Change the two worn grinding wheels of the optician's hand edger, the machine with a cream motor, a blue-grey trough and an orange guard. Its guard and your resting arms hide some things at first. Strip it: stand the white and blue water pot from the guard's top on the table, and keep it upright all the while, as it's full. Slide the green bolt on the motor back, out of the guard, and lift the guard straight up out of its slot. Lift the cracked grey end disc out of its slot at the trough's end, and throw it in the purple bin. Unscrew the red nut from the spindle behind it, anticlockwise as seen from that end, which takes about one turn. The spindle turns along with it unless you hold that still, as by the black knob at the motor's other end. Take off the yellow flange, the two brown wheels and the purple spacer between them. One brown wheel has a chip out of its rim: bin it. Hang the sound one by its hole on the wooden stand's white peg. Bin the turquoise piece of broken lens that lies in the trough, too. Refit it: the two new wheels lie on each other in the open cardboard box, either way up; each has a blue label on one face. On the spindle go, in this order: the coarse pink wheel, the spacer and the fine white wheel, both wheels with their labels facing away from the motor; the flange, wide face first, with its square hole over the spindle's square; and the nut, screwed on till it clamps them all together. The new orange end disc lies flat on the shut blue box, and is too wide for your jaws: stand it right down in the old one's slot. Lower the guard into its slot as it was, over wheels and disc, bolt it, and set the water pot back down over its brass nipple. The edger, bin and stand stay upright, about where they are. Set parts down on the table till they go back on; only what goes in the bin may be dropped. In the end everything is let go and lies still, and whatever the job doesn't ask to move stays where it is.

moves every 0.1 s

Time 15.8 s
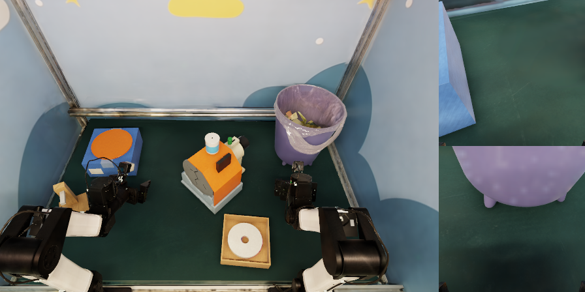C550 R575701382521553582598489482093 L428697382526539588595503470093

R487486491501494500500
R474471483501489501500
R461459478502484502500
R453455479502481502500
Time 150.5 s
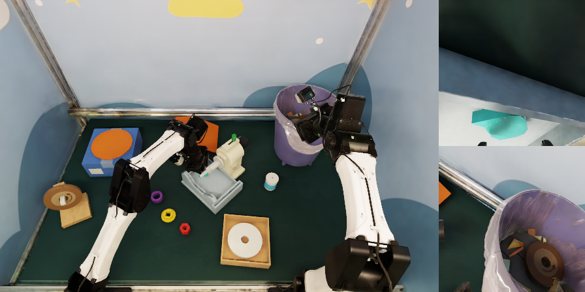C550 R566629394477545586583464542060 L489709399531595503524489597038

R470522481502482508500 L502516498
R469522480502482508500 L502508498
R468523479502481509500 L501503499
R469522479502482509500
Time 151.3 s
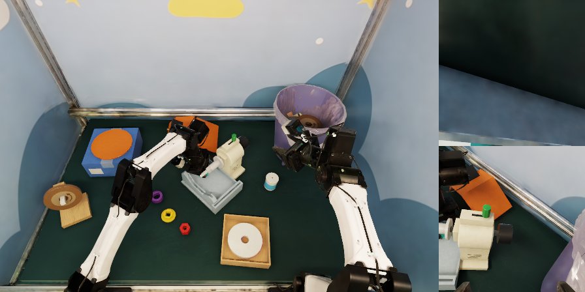C550 R550643380445537575572475565060 L490712398531595502524490597038

R467522475502480510500
R469521476501482509500
R467521474500481510500
R466521472500480511500
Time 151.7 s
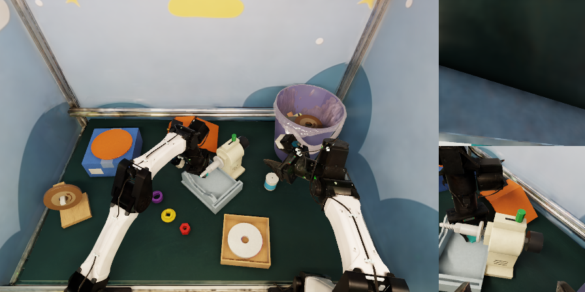C550 R542649373432530566563478575060 L490712398531595502524490597038

R469521473500481510500
R469521472499481510500
R469521470500480510500
R472519472499482509500
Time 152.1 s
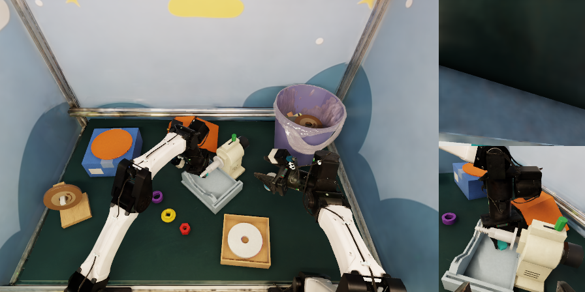C550 R535654366421525556553482583060 L490712398531595502524490597038

R472520470499480509500
R471519468499479509500
R475519470498481507500
R475521468497480507500
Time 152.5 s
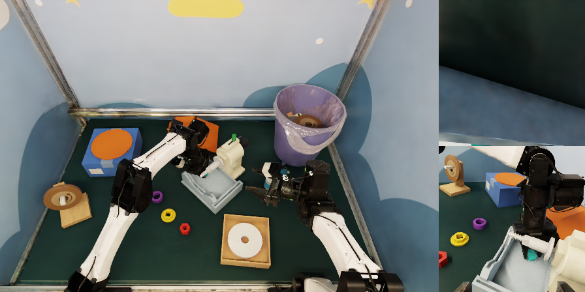C550 R527659358411518542539484591060 L490712398531595502524490597038

R475522467497479507500
R478523470496481506500
R479525469495481506500
R481522470496482506500
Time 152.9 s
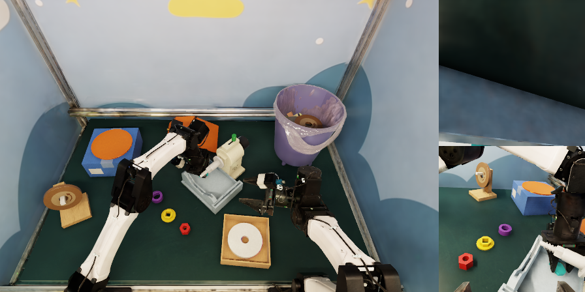C550 R520664349404513525523485596060 L490712398531595502524490597038

R481523470495482506500
R486518477495486504500
R489515480495488503500
R491514481495489503500
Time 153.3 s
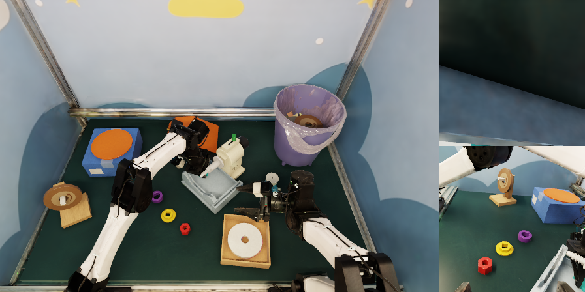C550 R516667344401510513511485598060 L490712398531595502524490597038

R491517480494489503500
R492519481493490502500
R493517483493491502500
R494515485494492502500
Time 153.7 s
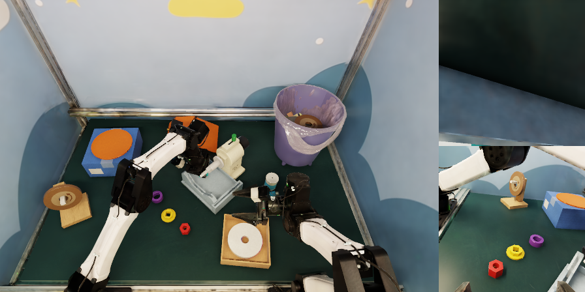C550 R514669340400508506505485599060 L490712398531595502524490597038

R494516485493492501500
R494516485493492501500
R495514486493493501500
R497514488493495501500
